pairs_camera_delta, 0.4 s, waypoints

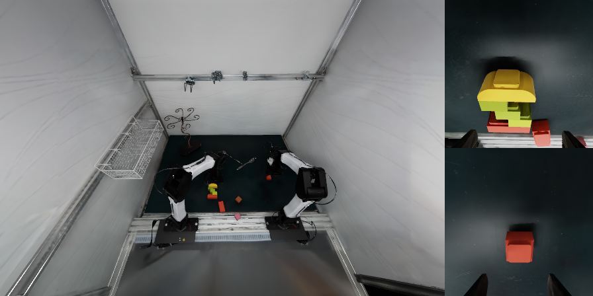R 353 196 910, -1 64 76, 100 2 -1, 55. L -55 248 848, 2 79 61, 100 -3 2, 80. Camera 886, 0 -64 -77

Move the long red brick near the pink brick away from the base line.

R: position x=+0 y=+0 z=+0 grip=+1 | L: position x=+52 y=+105 z=-70 rotation rx=+12.3 ry=-9.2 rz=-8.0 grip=-26
